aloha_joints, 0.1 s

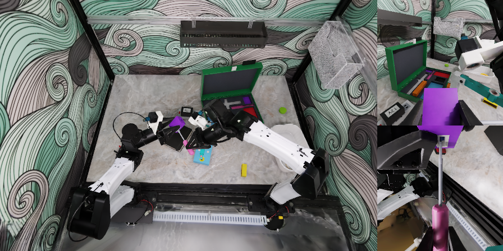R joints 50 89 82 -49 -39 42, 161 58 246, -20 74 -64, 27 -59 -76, 17. L joints -11 57 20 38 49 -5, 262 124 250, 50 -87 2, -87 -49 7, 40. Camera -159 45 956, 50 3 -86, 3 -100 -1
[-0.186, 0.992, 0.354, 0.671, 0.857, -0.094, 0.43, 0.873, 1.556, 1.436, -0.849, -0.685, 0.733, 0.19]

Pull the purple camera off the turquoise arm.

[-0.184, 0.992, 0.354, 0.673, 0.863, -0.093, 0.29, 0.867, 1.575, 1.451, -0.846, -0.684, 0.732, 0.02]
